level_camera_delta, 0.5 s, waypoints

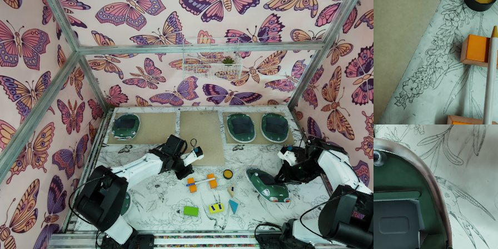R 367 771 330, -43 90 7, 90 43 4, 20. L 3 803 398, 54 82 19, 40 -6 -91, 25. Camera 883, -1 77 63, 100 2 0

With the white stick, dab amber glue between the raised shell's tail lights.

R488488496489528501480 L516495450509519489499
